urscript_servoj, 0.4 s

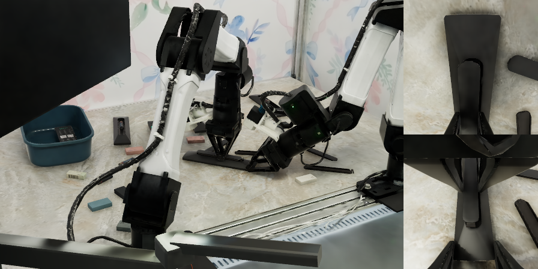R joints 54 87 15 34 10 8, 216 -59 15, 59 52 -62, 66 -75 0, 43. L joints -49 124 97 -63 -3 -91, 272 -5 31, 2 3 -100, 66 -75 -1, 16. Camera -829 658 639, 80 -44 -40, -48 -88 1
servoj([0.9424, 1.5261, 0.2604, 0.5979, 0.1700, 0.1387]) # right
rq_move(132) # right
servoj([-0.8606, 2.1700, 1.6955, -1.0976, -0.0481, -1.5892]) # left
rq_move(208) # left

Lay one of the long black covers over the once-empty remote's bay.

rq_move(164) # right
servoj([-0.8627, 2.1654, 1.6990, -1.0931, -0.0606, -1.5969]) # left
rq_move(226) # left
